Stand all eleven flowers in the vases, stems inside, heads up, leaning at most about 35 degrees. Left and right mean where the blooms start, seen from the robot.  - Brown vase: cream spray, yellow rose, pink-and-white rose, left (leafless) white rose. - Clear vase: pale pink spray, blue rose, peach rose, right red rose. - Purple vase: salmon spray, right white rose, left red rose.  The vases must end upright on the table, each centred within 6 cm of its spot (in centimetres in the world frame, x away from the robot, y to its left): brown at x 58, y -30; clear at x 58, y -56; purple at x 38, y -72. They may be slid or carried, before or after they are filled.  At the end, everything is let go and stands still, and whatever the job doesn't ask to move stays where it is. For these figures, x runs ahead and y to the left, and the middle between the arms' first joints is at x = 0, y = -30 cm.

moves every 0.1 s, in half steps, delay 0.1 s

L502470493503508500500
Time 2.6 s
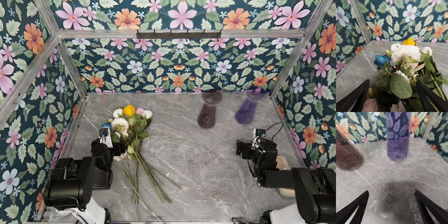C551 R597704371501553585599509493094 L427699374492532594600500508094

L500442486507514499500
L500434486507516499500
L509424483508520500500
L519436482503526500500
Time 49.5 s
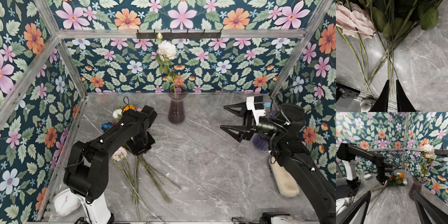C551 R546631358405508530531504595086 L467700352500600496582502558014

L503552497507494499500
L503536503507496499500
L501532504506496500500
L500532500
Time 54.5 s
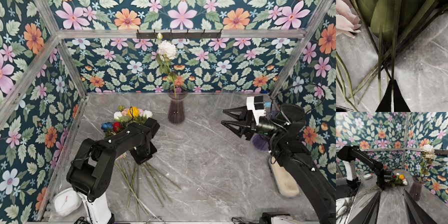C551 R546631358405508530531503595047 L468712351498600503581500559003

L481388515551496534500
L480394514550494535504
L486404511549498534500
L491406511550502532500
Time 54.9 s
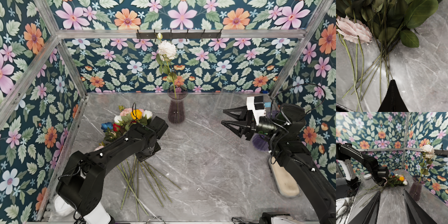C551 R546631358405508530531503595047 L470697352487596526584497554000

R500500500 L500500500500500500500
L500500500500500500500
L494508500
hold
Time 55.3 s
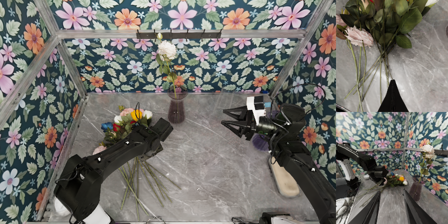C551 R546631358405508530531503595047 L471694352484594531585497552000

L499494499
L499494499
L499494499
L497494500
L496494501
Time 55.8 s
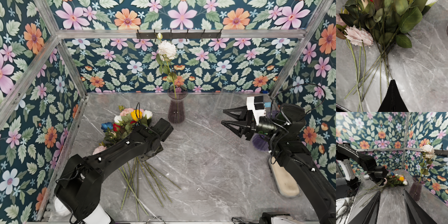C551 R546631358405508530531503595047 L472694352484594531585498552000

L496494501
L496494501
L483490508490496496530
L471486513479494487530
L466482519468492481519
L466490516458494476500
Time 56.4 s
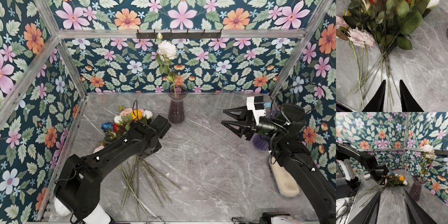C551 R546631358405508530531503595047 L468690355486595528583496556029

L474504505454498478500
L482512495454502478500
L488512490458504479500
L496510487468504484500
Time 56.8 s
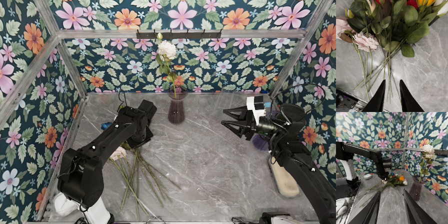C551 R546631358405508530531503595047 L463688359493599514581497559029

L499510487472504485500
L497510489473502487500
L493508496475500485500
L490508498475498485500
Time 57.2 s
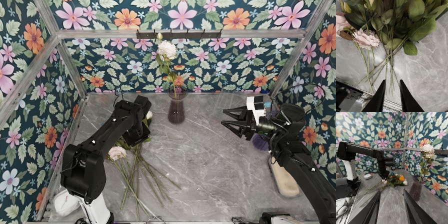C551 R546631358405508530531504595047 L461687359499600503581499559029

L492508497474498484500
L497510494478498488500
L502512490482500490500
L505512487485500493500
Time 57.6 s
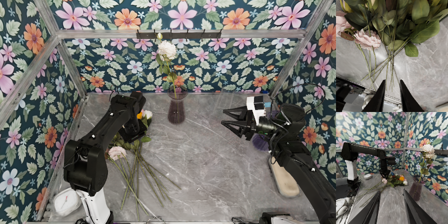C551 R546631358405508530531504595047 L459687360503600497580500559029

L504512490487500493500
L504512493489500494500
L503512494490498496500
L502510496493498496500
